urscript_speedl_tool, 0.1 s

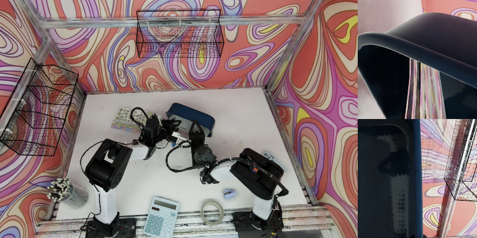R 72 740 467, -5 -12 99, -8 -99 -13, 6. L -2 830 520, 71 28 65, 10 -95 29, 18. Camera 937, 0 83 55, 100 0 0

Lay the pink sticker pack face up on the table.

speedl(in_tool([0.000, 0.000, 0.000, 0.00, 0.00, 0.00]), a=5) # right
rq_move(255) # right
speedl(in_tool([0.000, 0.000, 0.000, 0.00, 0.00, 0.00]), a=5) # left
rq_move(255) # left
